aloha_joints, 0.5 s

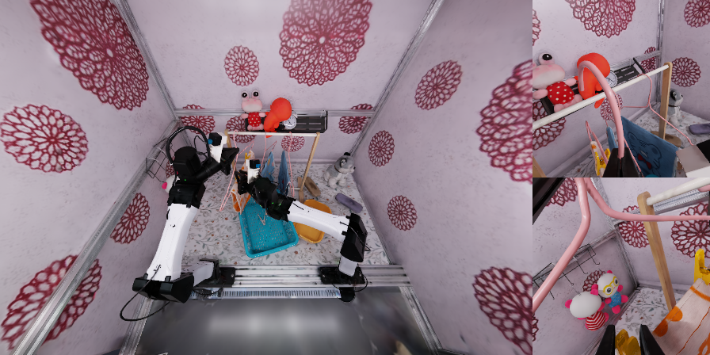R joints 60 107 94 11 21 23, 329 171 379, 76 64 -2, 60 -72 -37, 20. L joints -5 71 87 -17 37 6, 345 169 494, 74 -67 -1, -67 -73 -10, 3. Camera -112 56 891, 63 0 -77, 0 -100 0
[-0.095, 1.239, 1.514, -0.303, 0.640, 0.101, 0.03, 1.051, 1.859, 1.646, 0.183, 0.364, 0.395, 0.21]

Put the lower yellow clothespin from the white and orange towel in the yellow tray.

[-0.093, 1.237, 1.506, -0.306, 0.637, 0.107, 0.00, 1.049, 1.825, 1.654, 0.205, 0.363, 0.386, 0.18]
